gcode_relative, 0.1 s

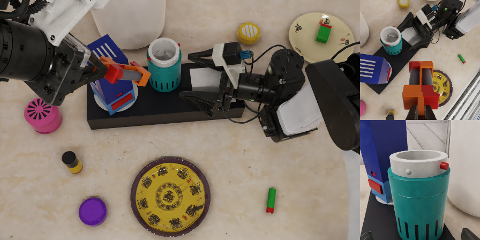R 401 -38 84, 21 98 -1, 98 -21 -2, 86. L 261 95 335, 32 -54 -78, -70 -69 19, 5. Camera 3 -2 745, 41 -2 -91, -1 -100 2

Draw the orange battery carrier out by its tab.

T1 G91 G1 X-0.1 Y-1.0 Z0.2 A0.0 B0.0 C0.0 S86.3
T2 G91 G1 X0.0 Y0.0 Z0.0 A0.0 B0.0 C0.0 S0.0
